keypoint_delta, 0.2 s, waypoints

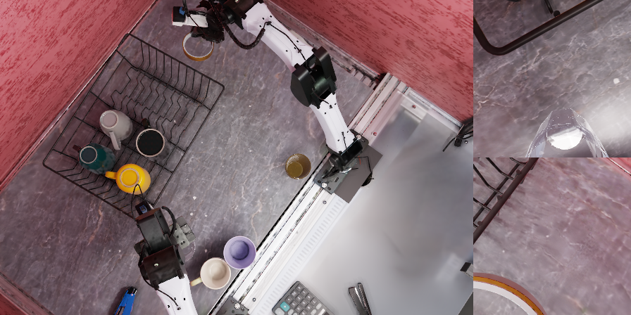R -112 1195 534, -61 79 -3, -8 -2 100, 10. L -183 1184 -26, -17 96 20, 85 4 53, 94. Camera 1352, 0 99 15, 100 0 0

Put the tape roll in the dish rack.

R479469476491495521496496502 L515499479525500488507507502
